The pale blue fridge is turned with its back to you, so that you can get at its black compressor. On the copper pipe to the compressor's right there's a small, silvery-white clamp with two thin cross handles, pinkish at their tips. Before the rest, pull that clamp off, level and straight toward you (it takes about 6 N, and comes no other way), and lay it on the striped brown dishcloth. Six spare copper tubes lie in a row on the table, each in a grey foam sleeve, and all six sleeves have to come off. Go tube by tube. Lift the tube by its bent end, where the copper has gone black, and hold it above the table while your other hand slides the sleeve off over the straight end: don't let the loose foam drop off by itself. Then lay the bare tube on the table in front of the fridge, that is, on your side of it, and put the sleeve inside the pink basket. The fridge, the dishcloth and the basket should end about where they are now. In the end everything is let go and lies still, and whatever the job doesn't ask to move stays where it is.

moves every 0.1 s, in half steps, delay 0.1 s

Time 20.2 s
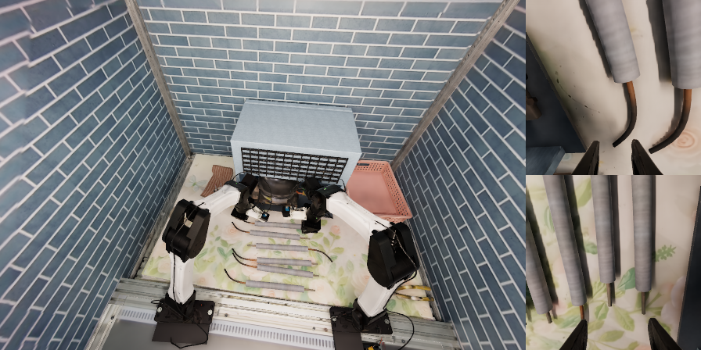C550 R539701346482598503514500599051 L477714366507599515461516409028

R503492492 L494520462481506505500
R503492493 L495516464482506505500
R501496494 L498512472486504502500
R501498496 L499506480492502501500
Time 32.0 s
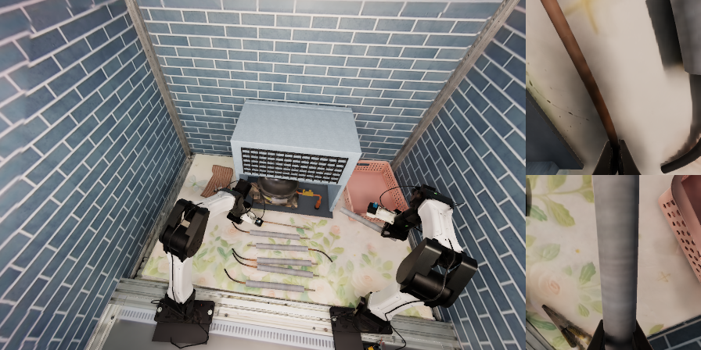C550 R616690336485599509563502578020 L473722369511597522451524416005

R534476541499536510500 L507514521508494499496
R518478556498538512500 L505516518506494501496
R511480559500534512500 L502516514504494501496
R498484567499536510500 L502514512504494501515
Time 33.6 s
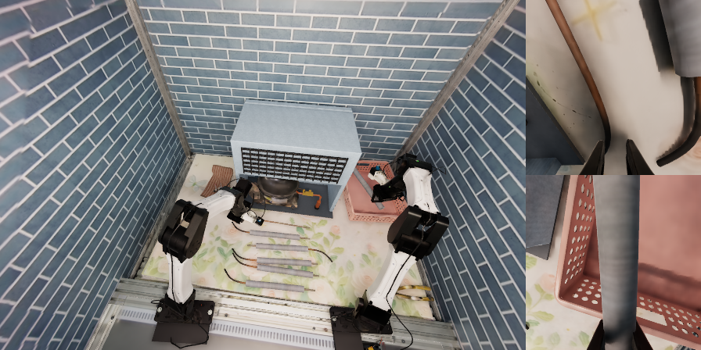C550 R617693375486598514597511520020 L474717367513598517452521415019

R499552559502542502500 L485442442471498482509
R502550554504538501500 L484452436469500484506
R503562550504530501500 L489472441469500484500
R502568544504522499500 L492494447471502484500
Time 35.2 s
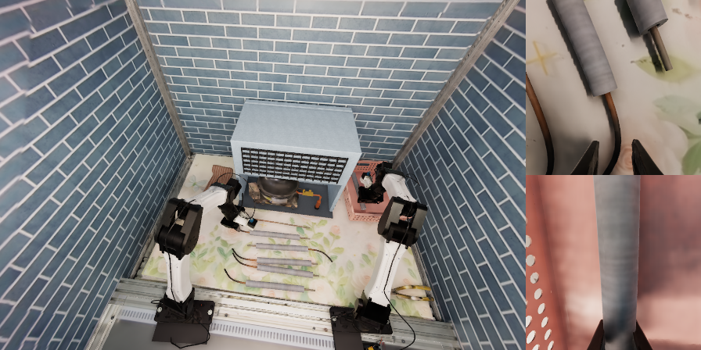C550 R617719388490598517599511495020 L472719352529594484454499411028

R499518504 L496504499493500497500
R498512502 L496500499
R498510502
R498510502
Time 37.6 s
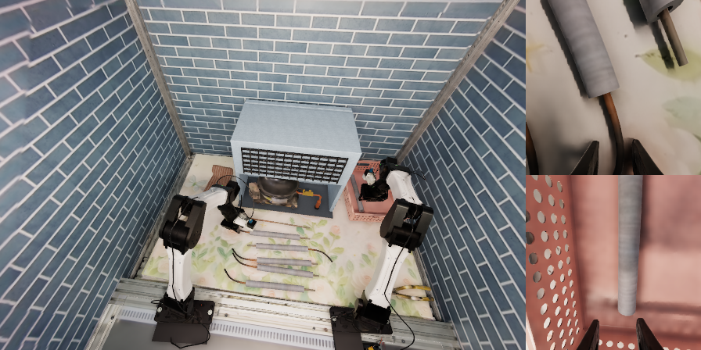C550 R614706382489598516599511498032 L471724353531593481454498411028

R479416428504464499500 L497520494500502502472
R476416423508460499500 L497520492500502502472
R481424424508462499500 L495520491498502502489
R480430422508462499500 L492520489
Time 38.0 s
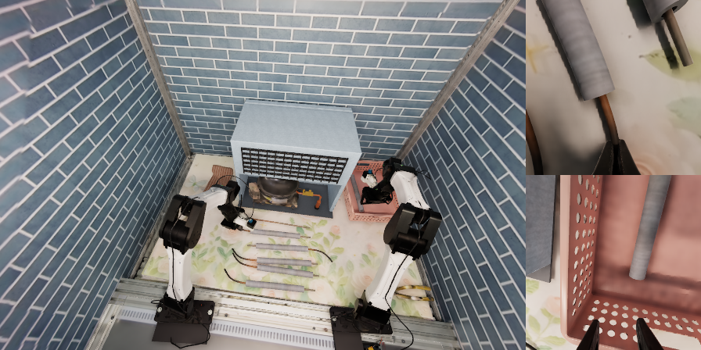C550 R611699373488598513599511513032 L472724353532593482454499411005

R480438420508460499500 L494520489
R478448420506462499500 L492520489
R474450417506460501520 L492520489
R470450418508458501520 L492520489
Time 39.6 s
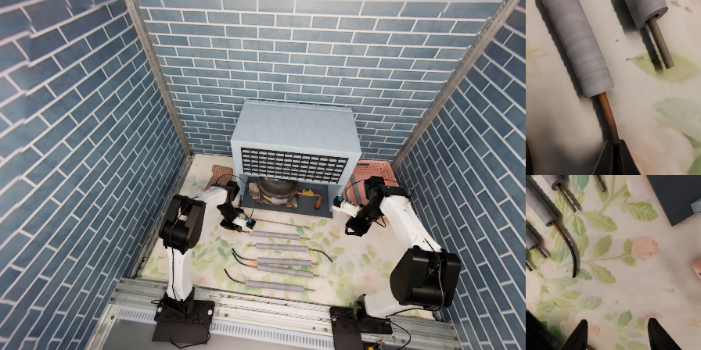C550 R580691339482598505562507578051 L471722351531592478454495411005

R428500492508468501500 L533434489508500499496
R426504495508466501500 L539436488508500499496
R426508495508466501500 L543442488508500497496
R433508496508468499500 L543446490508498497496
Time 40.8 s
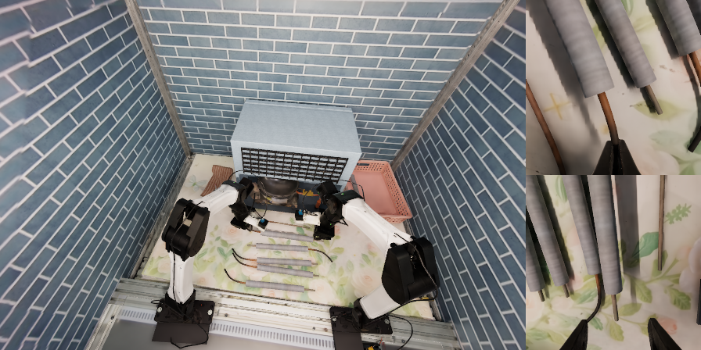C550 R549699339482598501521503598051 L484713348530593478451496413005

R484502502502490500500 L528466500503498493496
R484500504502490500500 L528470500503498493496
R484500504502490500500 L528474498501498494496
R486498504502490500500 L526474498501498494496
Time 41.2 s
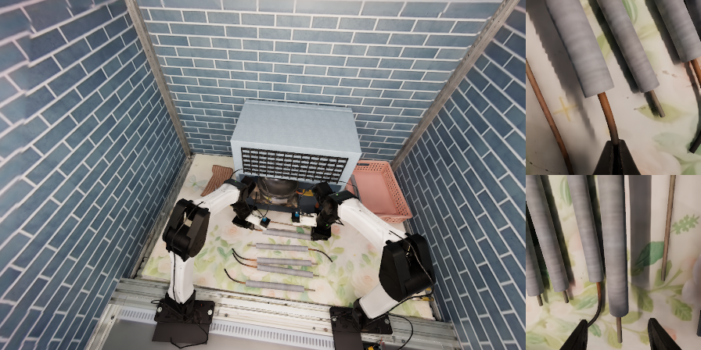C550 R547701338482598499517504599051 L486711348531593479451496413005

R491492505504494499500 L524476500501500494496
R495488507504496501500 L520480499
R497486507 L518482497
R499486506 L516486496
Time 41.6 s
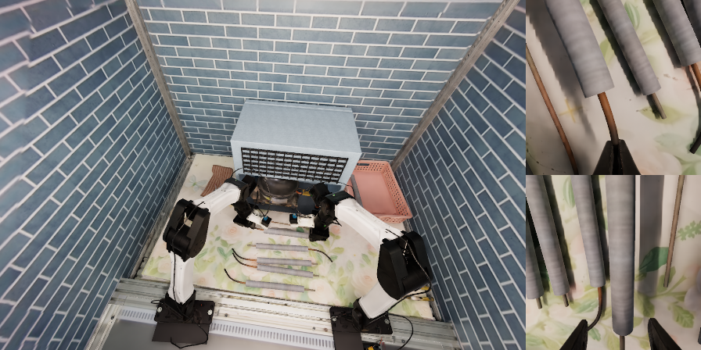C550 R546702338483598499515504599051 L487710348531593479451497413005

R499486506 L516486496
R499486506 L514488498
R501488504 L510488501
R500490502 L504492501
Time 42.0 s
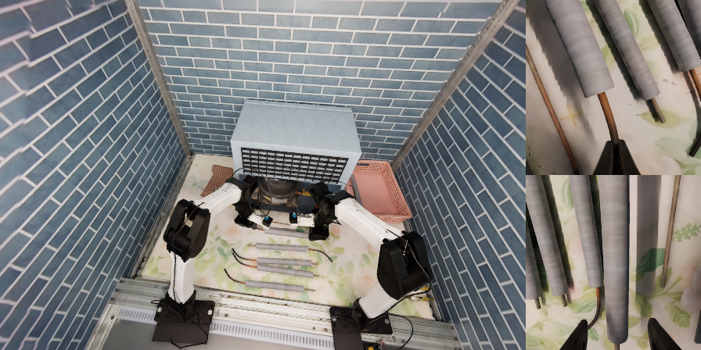C550 R545701339482598500514502599051 L488709348532592479451497413005

R502494498 L502494502
R502494498 L500496500
R502496498
R500496498
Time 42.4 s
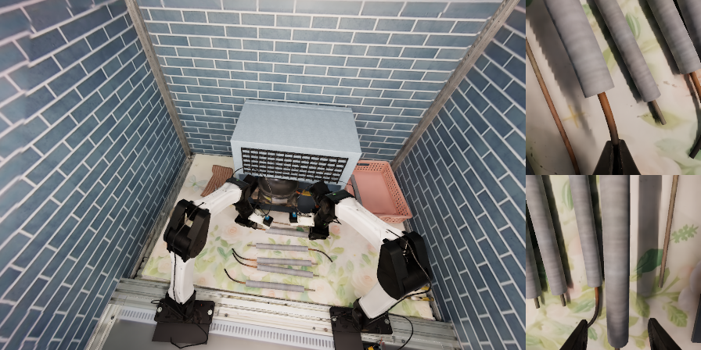C550 R545701339482598500514502599051 L489708348533592479451497413005

hold
hold
hold
hold
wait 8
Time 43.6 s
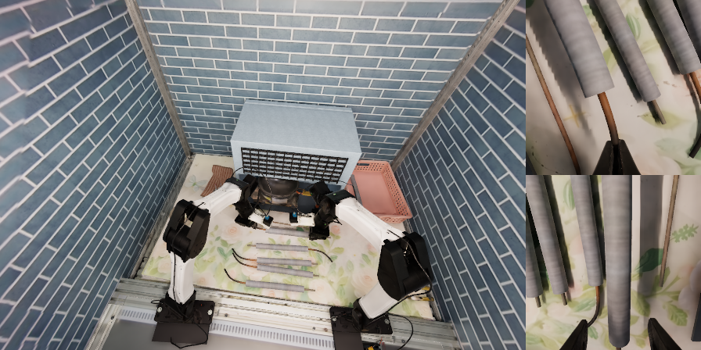C550 R545700339482598500514502599051 L489708348533592479451498413005

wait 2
R494530501
R488560504
R490562503
R490560499
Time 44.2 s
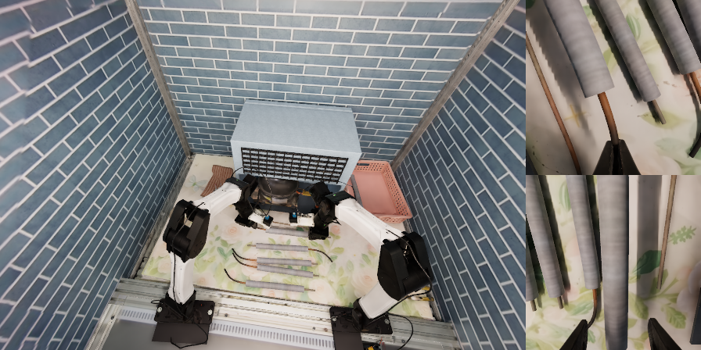C550 R545703340481598502513501599051 L489708348533592479451498413005

R490550501
R494542499496500499462
R497538494493500497462
R499534492492500497479
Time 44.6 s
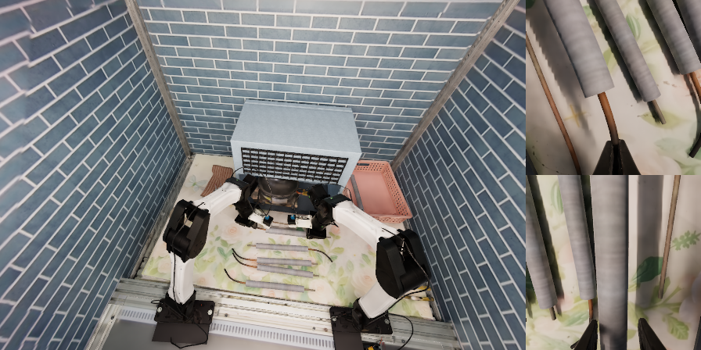C550 R544706340481598503513500599019 L489708348533592480452498412005

R501532494493500497494
R501532494493500497495
R501532494493500497495
R527528490493502497505 L492500499
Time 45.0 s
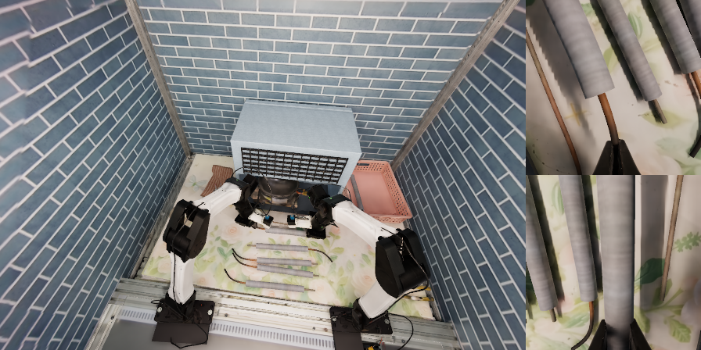C550 R543707340480598502513501599018 L488708348532593480452498412005

R555520488495502495500 L488498500
R583512484495500495500 L482496503
R601502485 L476494504
R607492486 L468494505
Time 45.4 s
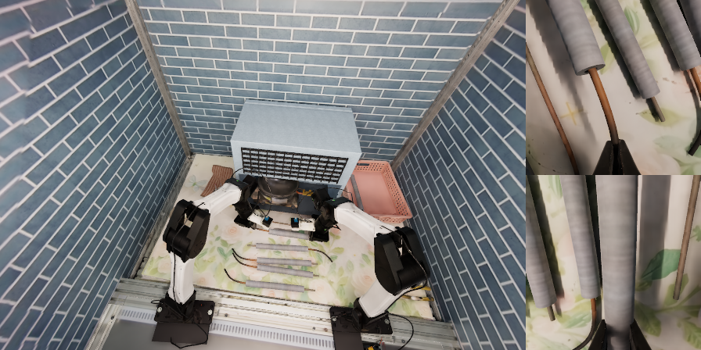C550 R551712338480598497515506599018 L487709348531593480451498413005

R577486491506496497500 L472494502
R573484489506494497500 L472494500
R577484487506492497500 L472496500
R593486484506494497500 L466498501
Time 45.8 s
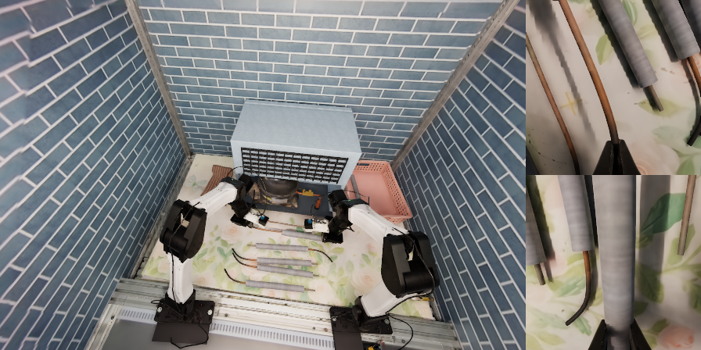C550 R562712337481598498515505599018 L484708349533592480451499413005

R573484487506494497500 L469498498
R569484488506492497500 L469500496
R573484487504492497500 L467500495
R590486483504494497500 L463502497
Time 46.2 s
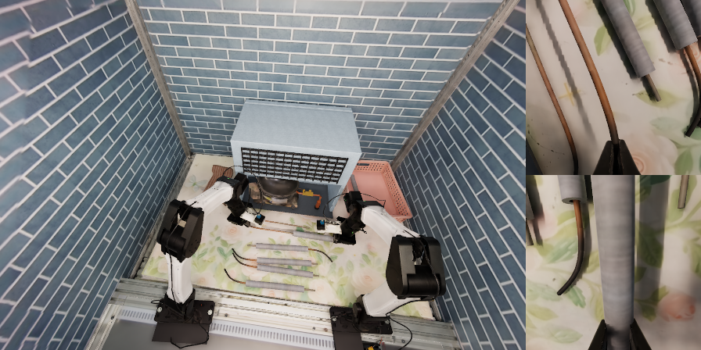C550 R575712336481598499516504599018 L481708350534592481451500413005

R572486483504494497500 L467500497
R568486484504492497500 L467502495
R572486483502490498500 L465502493
R588486481502492500500 L461502496
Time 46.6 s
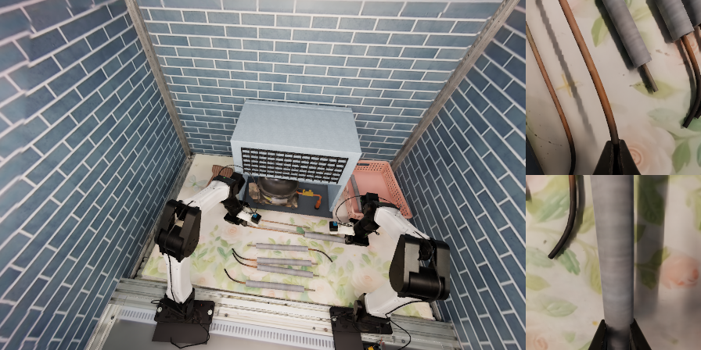C550 R587712335481598500516503599018 L477708350534592481451500413005

R571486486502492500500 L465502495
R569486488502490498500 L473502496
R571488487500490498500 L481504493
R585488485500492498500 L483504494
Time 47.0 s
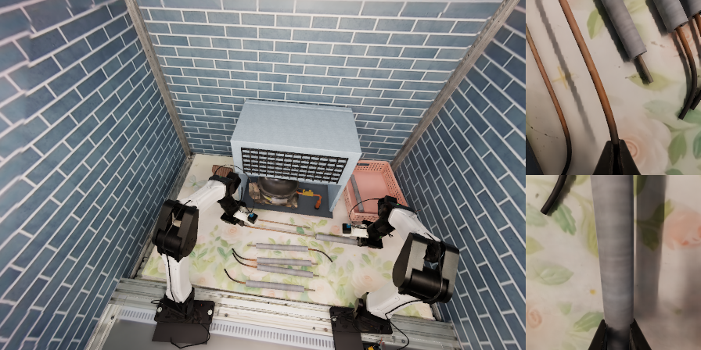C550 R599711333481598502516501599018 L475707350535592480450500413005

R562490485498494500500 L485504496
R530490485496492501500 L486504498
R529474494496500501500 L489514522508496503496
R549456503498510498500 L497526545518498499496
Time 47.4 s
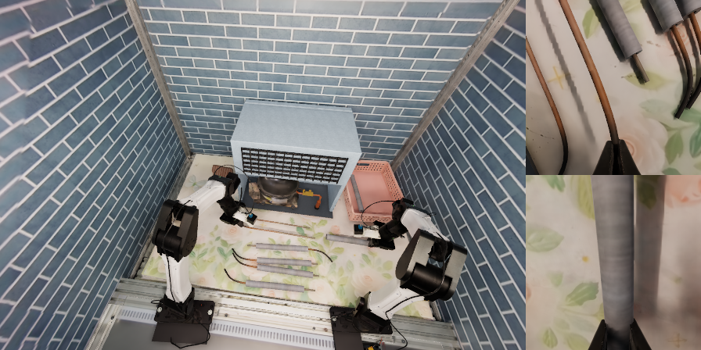C550 R607711333481598503517500599018 L474708350534592479450499413005

R561446519499526496500 L504542566530498498496
R562444525499536496500 L508554582538500496496
R549448529497544496500 L507568574534500499496
R541452532496550499500 L507576564528500500496
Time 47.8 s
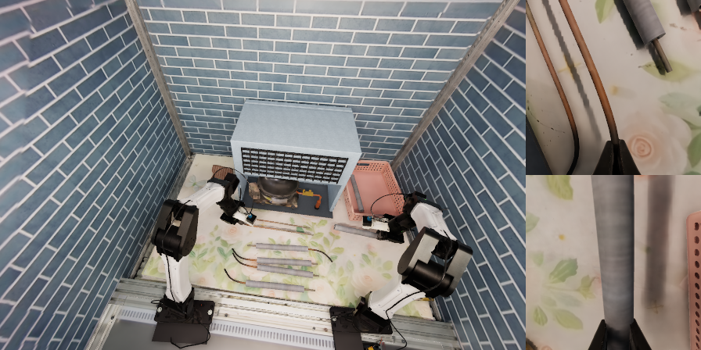C550 R616704339485598509527496596018 L474712355536593489451509414005

R540454537496554499500 L505572548518498499496
R540456541498558498500 L503568534510498501496
R539460547498558498500 L502552526508498501496
R538462549498558498500 L502540524506498501496
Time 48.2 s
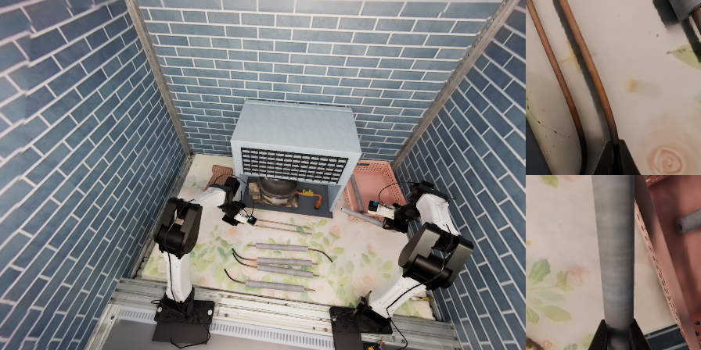C550 R623698348489598514549493587018 L474720360537593496451516415005

R536468555497558496500 L499532518
R533472558499558496500 L498530516
R527476561499558496500 L498528512501498504515
R528480565499558496500 L498526510501498504515
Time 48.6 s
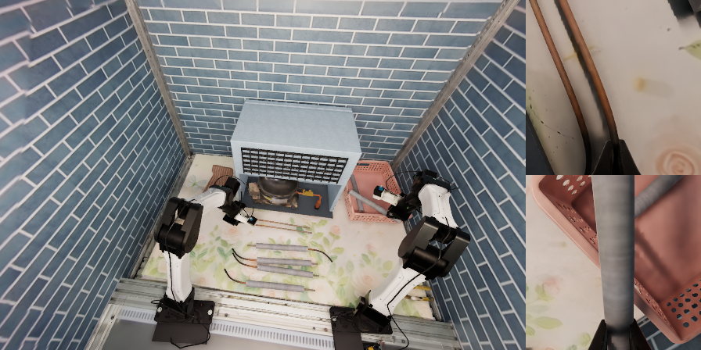C550 R629694360496598517572491569018 L475721361538593499451519415007

R530484566501560496500 L497524508499498504512
R532488566501560494500 L495524509
R533498562501560494500 L489502508
R537504561501560494500 L483480507
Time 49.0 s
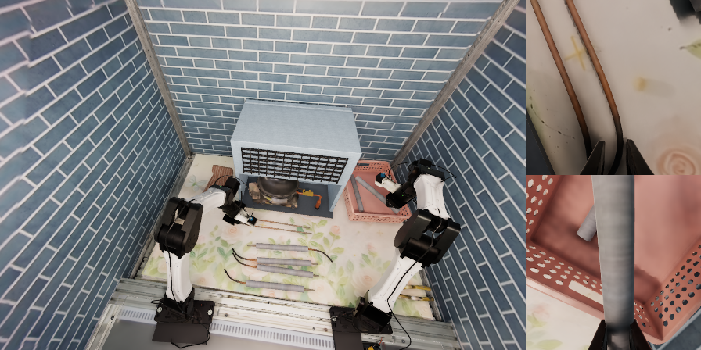C550 R633693371503598519586488550018 L475721361538593499451519415019

R540518551501558494500 L487450506497488494500
R542528540501556494500 L497420508499480482500
R534524523501544496500 L506422511501480480500
R533528521503544493500 L531422507500476476534
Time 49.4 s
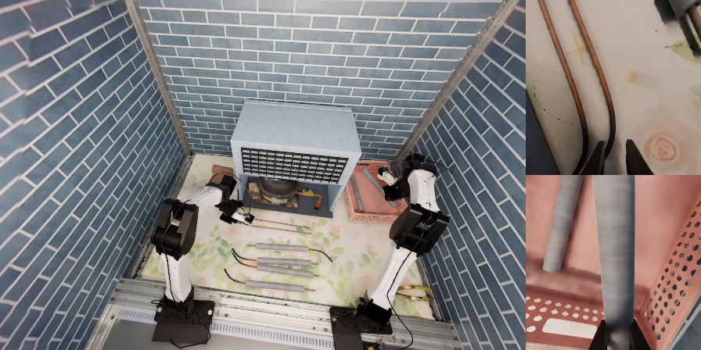C550 R639699379510598516596486525018 L472713360541591499456519412019

R534532525507544491500 L553430502496472472534
R530524526509538491500 L551446503495474477518
R529540530509534491500 L563458503494474475500
R526550526507528491500 L569472502495476477500
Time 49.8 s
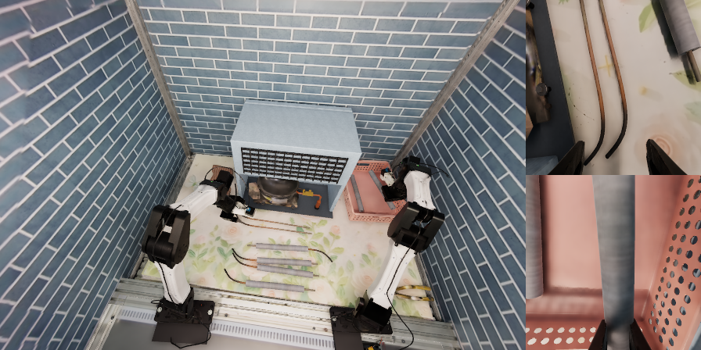C550 R642704382514598516599484507018 L477704360550586503469522408052

R526560524505526493500 L571482502496478476500
R521546517503518493500 L553488506497482482500
R519538517503512493500 L542490512502484484500
R516526516503508493500 L535490517502486488500
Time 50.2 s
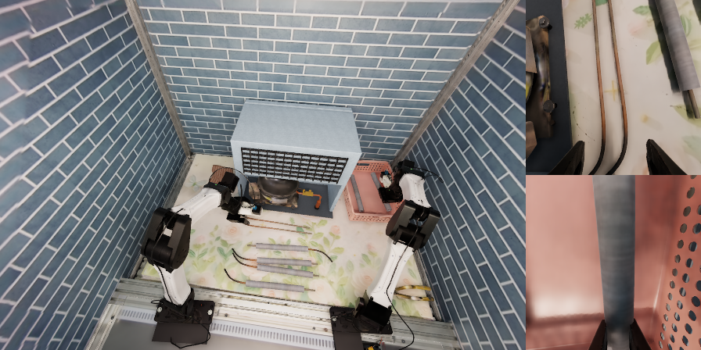C550 R644712384516598515599484499018 L484703358555583504477520405052

R515524518503504493500 L534494513502488488500
R512528514501504496500 L536494513504492489500
R512524512 L532496511504492489500
R512518512 L530494512505494491500
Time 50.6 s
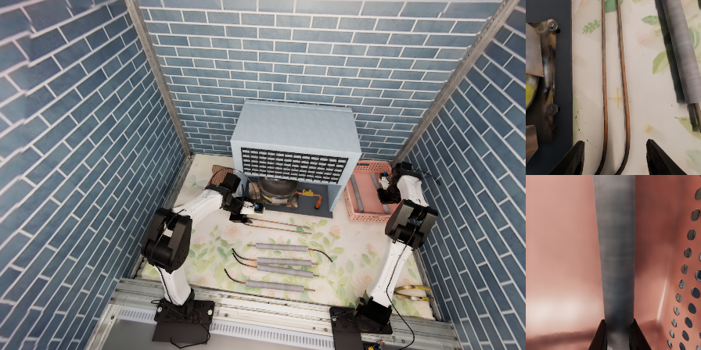C550 R644717386517597515599483497018 L486703358558581506482520404052

R512512512503502495500 L528492514505494491500
R512512512503502495500 L528492514505494491500
R512512512503502495500 L528492512505494491500
R511510508 L524494511505496491500
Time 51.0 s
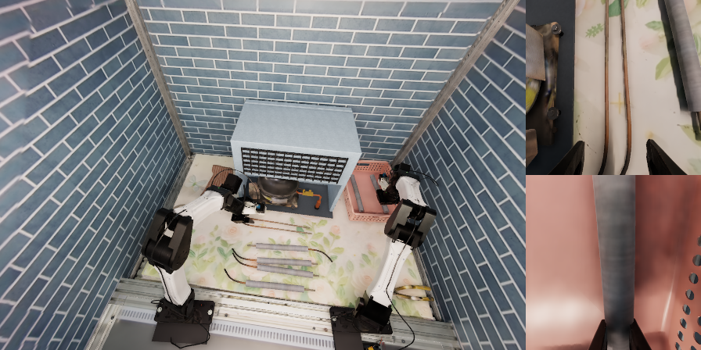C550 R645720387517597515598483497018 L488703358559580507485520403052

R511506506 L520494511505498493500
R509502505 L518492512505498493500
R509500505 L518492512505498495500
R509500505 L518492512505498495500
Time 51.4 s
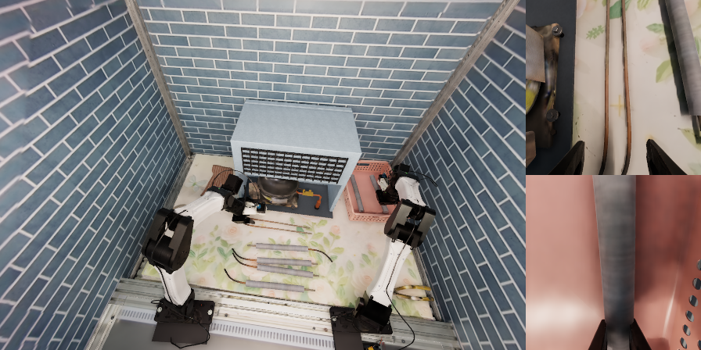C550 R645721387517597515598483497018 L489704358560580507485520403052

R509500505 L516492510505498495500
R508500503 L509494509
R507498503 L505498505
R507496503
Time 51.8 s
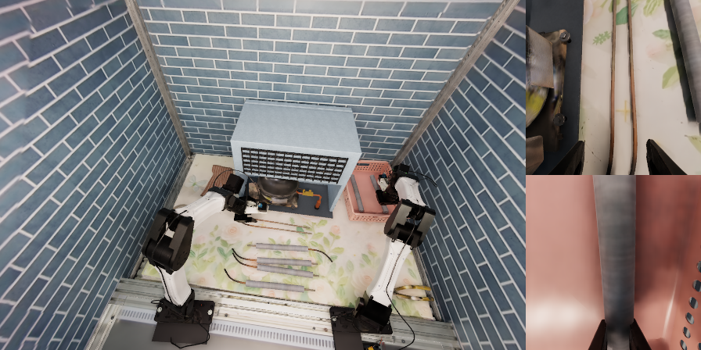C550 R646721387518597515598482497018 L491703360561578510486522403052

R505496503
R505496503
R502496502
hold
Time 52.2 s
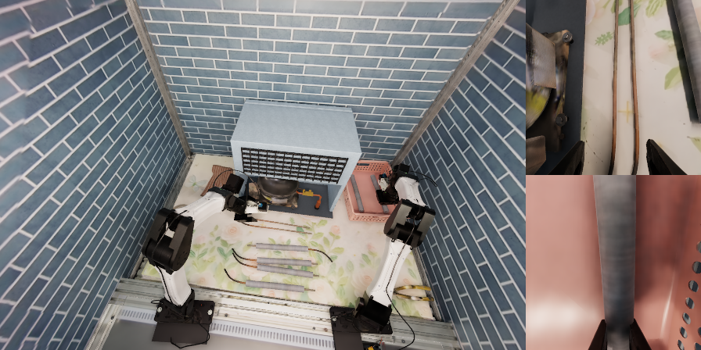C550 R646721387519597515598481496018 L491703360562578510487523404052

hold
hold
R500498500500500500514
R500500500500500500514
R500498500500500500510
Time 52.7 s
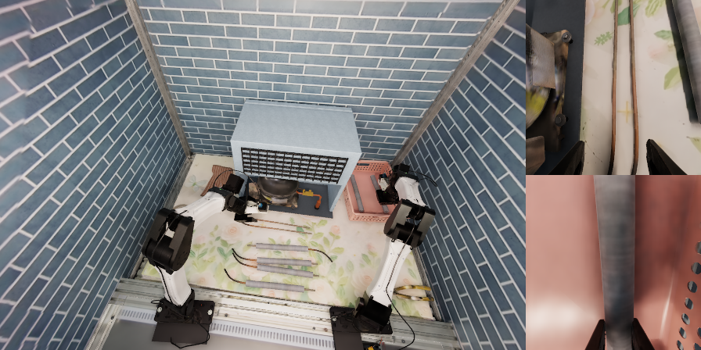C550 R646721387519597515598481496026 L491703360561578510487523403052

R498494500
R493472493
R489448483
R472412464
R456374450
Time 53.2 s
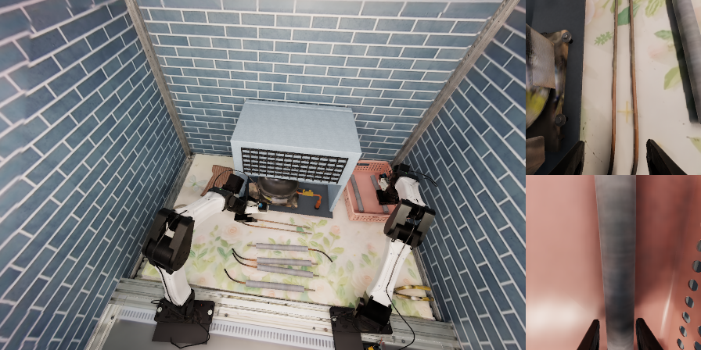C550 R645720386518597514598482496031 L491703360561578510487523403052

R433352433504488501500
R446380449506486499500
R435400441503476504500
R433436443499470506500
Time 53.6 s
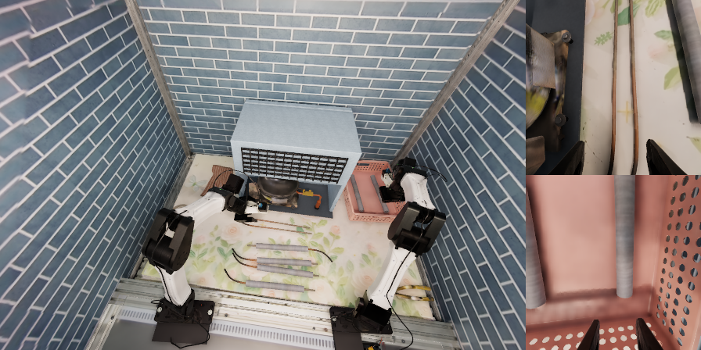C550 R639700379520596519598480499031 L491703360561578510487523404052

R419456431496464511500
R413450434498462510500
R435452455501468508500
R435454457503468508500
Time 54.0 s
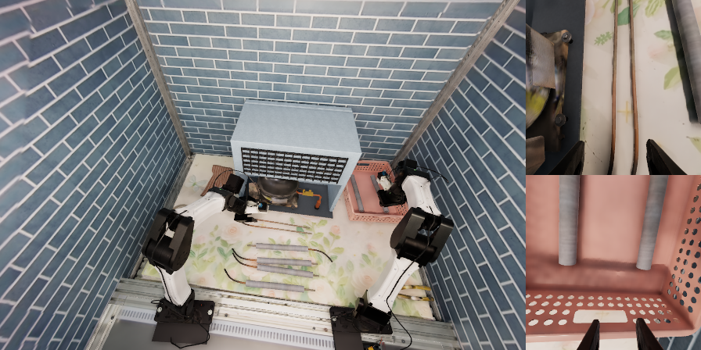C550 R629695370514597518598484513031 L491703360561578510487523403052

R430464450503468510500
R416470436499464510500
R430468454503470508500
R430472454503468508500
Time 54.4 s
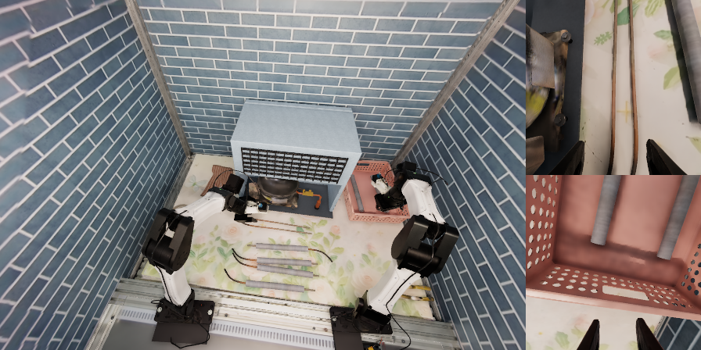C550 R622692364509598519596487523031 L491703360561578510487522403052

R426482448503468510500
R414490436501464510500
R430486454503470510500
R433490457505470509500
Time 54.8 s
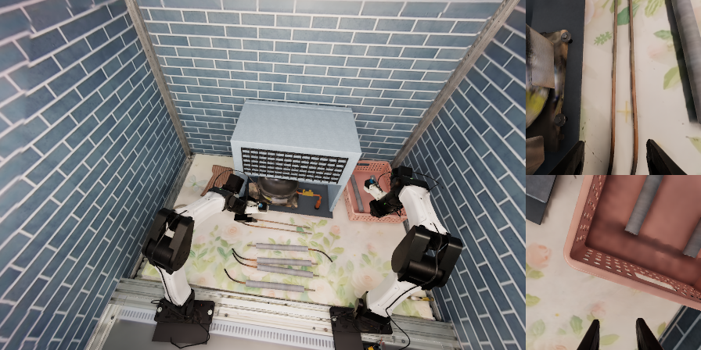C550 R610690356502598520592490537031 L491703360561578510487522403052

R430502454505468509500
R416516440501464510500
R431506456503470510500
R434506463507470509500
